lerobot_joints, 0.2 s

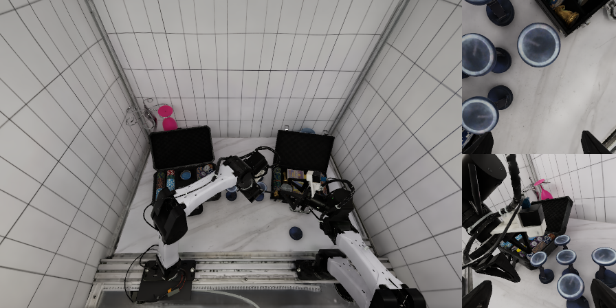R joints 1 47 17 29 -55 18, 250 -165 243, 57 82 -2, 78 -54 -32, 92. L joints -51 106 99 -65 -2 -1, 272 -15 177, 22 -22 -95, -76 -65 -3, 78. Camera -122 66 892, 64 -1 -77, -1 -100 0
{"right_j1.pos": 0.8, "right_j2.pos": 47.0, "right_j3.pos": 17.1, "right_j4.pos": 29.2, "right_j5.pos": -54.9, "right_j6.pos": 17.8, "right_grip.pos": 99, "left_j1.pos": -50.9, "left_j2.pos": 106.5, "left_j3.pos": 99.2, "left_j4.pos": -65.2, "left_j5.pos": -1.8, "left_j6.pos": -1.2, "left_grip.pos": 84}

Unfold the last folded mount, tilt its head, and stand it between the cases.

{"done": true}
